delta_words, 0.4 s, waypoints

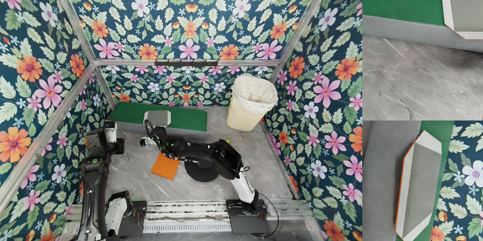R -129 738 525, -34 43 84, -16 -90 39, 47. L -299 645 396, -2 64 77, 100 0 3, 39. Camera 898, 1 77 64, 100 -1 0

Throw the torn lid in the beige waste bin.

R left 11 down 7 away 11 tipaway 6 cw 2 tipleft 4 close 1 L right 0 open 1
